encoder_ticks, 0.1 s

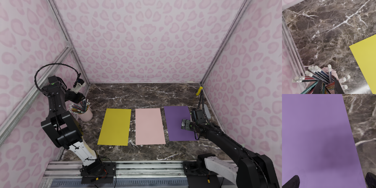R joints 8 62 29 -28 11 17, 256 -297 65, 50 -10 -86, -19 -98 0, 88. L joints 32 102 98 -64 29 54, 393 453 213, 52 -24 -82, -45 -89 -2, 16. Camera -114 64 847, 65 -2 -76, -1 -100 1
2143,2754,2383,1731,2171,2247,88,2408,3214,3160,1322,2374,2659,16

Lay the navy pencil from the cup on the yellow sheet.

2143,2754,2383,1731,2171,2247,88,2409,3223,3154,1320,2381,2652,16
